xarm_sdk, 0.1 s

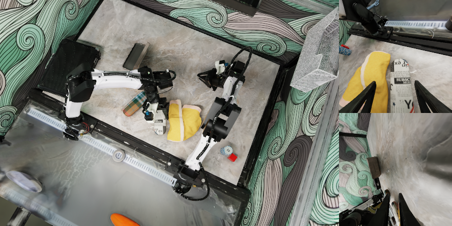R 456 -174 69, 11 83 -54, -8 -54 -84, 18. L 174 -79 80, -52 -48 -71, -41 87 -29, 75. Camera 6 -217 1010, 22 11 -97, 43 -90 0
right.set_servo_cartesian([455.5, -173.8, 68.8, -122.8, 0.6, -7.7])
right.set_gripper_position(162)
left.set_servo_cartesian([173.8, -78.5, 79.6, -158.0, -40.1, -169.5])
left.set_gripper_position(686)

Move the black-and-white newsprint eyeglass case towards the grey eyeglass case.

right.set_gripper_position(158)
left.set_servo_cartesian([172.9, -76.9, 70.0, -158.4, -39.8, -169.1])
left.set_gripper_position(691)
